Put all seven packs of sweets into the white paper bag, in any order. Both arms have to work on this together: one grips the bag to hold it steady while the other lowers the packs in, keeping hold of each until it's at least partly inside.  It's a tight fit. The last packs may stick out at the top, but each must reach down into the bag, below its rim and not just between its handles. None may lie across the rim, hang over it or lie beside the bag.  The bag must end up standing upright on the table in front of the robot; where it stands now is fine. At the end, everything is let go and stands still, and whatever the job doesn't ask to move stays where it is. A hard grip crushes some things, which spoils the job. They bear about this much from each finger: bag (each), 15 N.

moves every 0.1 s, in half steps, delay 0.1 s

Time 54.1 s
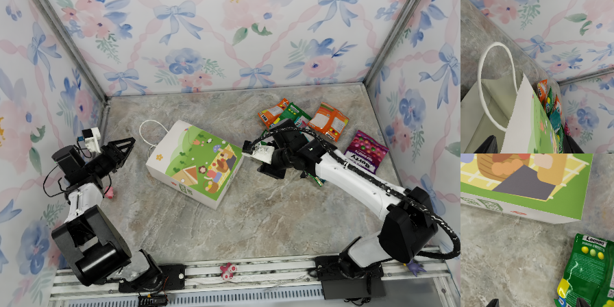C561 R519704355460585533529477593052 L415692368554519582539408496045

R607578528550550435500 L490564529494470458500
R607554526558548437500 L494540528502476472500
R609534524564544440500 L497522526507482480500
R611512514570540440500 L493494522512486493500
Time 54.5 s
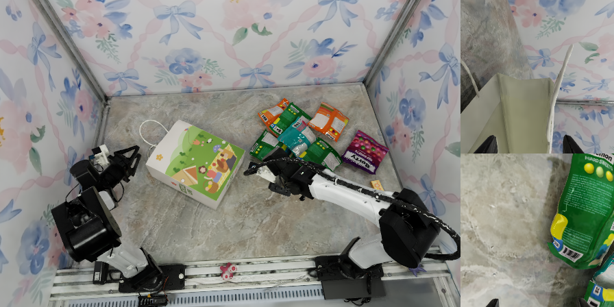C561 R535721352497586552532452582052 L414708370548517586513402512045

R614492509575538442500 L491480516514490501500
R608488506577532448500 L493476510514494507500
R602488506577528454500 L496478508512496507500
R571502518562522469500 L498482506512496507500
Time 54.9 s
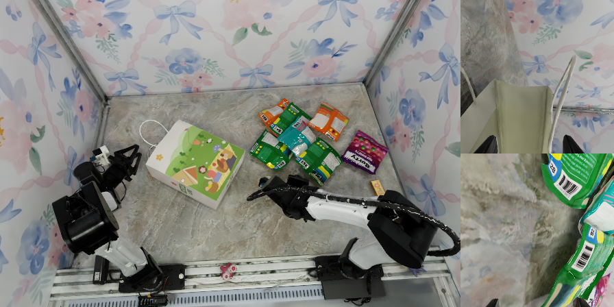C561 R551729348527566570521425562052 L414709372546514588509401512045

R538516530547516483500 L498484506510496507500
R512512533535512492500 L500488506510496507500
R503504526526508497500 L500492504506498504500
R503498518520506497500 L500496502
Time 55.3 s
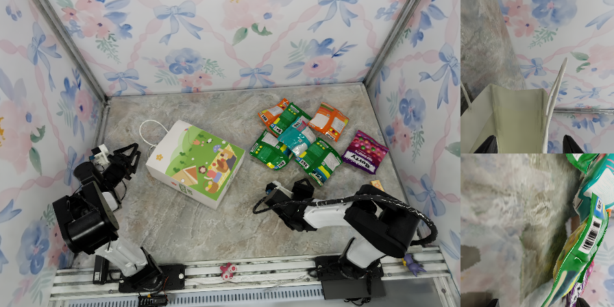C561 R557734349535551579517414548052 L414707372544512589511401508045

R509504511512506495500
R512508507509504490500
R512512503505504490500
R514512501503502490500
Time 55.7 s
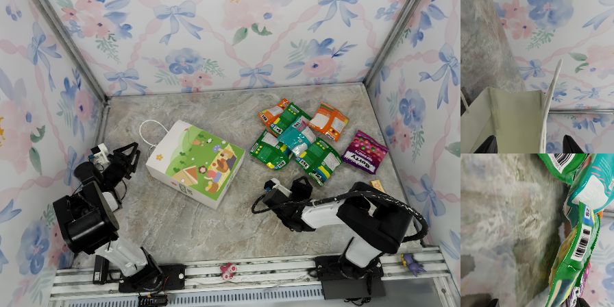C561 R556734352535546581520411542052 L413706373544511589512401507045

R514512499501502490500
R514512497499502490500
R514512495497502490500
R514512495495502490500
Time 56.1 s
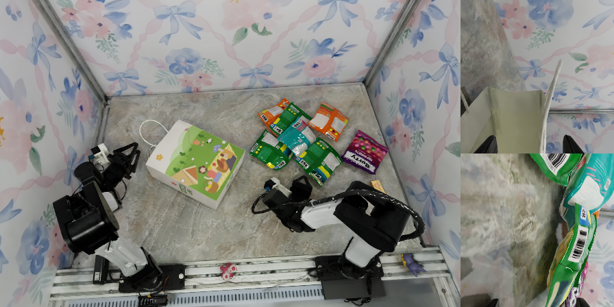C561 R556734352535544582520410539052 L413706373544511589512401507045

R514512495495502490500
R514512495495502490500
R512512495495500490500
R512512495494500492500
